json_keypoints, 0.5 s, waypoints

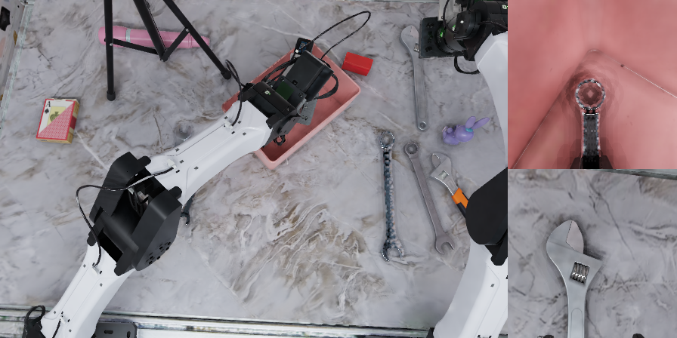R 583 -338 103, 50 -15 -85, 0 -98 18, 44. L 495 -67 18, 57 -14 -81, -24 -97 0, 12. Camera 138 -12 732, 26 2 -96, 5 -100 -1
{"right": {"points": [522.7, -319.4, 205.5, 583.1, -306.0, 97.7, 583.4, -369.1, 109.1]}, "left": {"points": [427.3, -49.4, 115.8, 491.3, -81.9, 18.3, 498.9, -51.3, 18.2]}}

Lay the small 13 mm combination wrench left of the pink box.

{"right": {"points": [522.8, -319.5, 205.4, 583.2, -305.8, 97.6, 583.4, -369.8, 109.2]}, "left": {"points": [405.7, -39.6, 185.9, 469.0, -65.8, 86.9, 473.8, -46.4, 86.9]}}
